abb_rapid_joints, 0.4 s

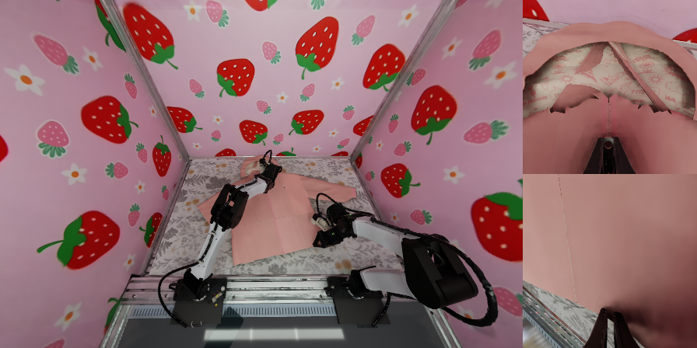R joints 12 81 31 -40 -29 -4, 163 -190 23, -9 48 -87, 24 -84 -49, 8. L joints -33 142 107 -13 -33 -32, 558 53 42, 77 16 -62, 20 -98 0, 11. Camera -52 63 799, 64 0 -77, -1 -100 0
T_ROB_R: MoveAbsJ [11.9,80.5,31.1,-40.4,-28.6,-4.4], vmax, fine, tool0;
T_ROB_R: g_MoveTo 8.3;
T_ROB_L: MoveAbsJ [-33.5,142.2,107.4,-12.9,-33.4,-31.8], vmax, fine, tool0;
T_ROB_L: g_MoveTo 10.6;

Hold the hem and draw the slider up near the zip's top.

T_ROB_R: MoveAbsJ [11.7,81.8,30.7,-37.8,-27.3,-5.2], vmax, fine, tool0;
T_ROB_R: g_MoveTo 6.8;
T_ROB_L: MoveAbsJ [-31.3,147.8,115.0,-12.7,-34.1,-29.1], vmax, fine, tool0;
T_ROB_L: g_MoveTo 0.0;
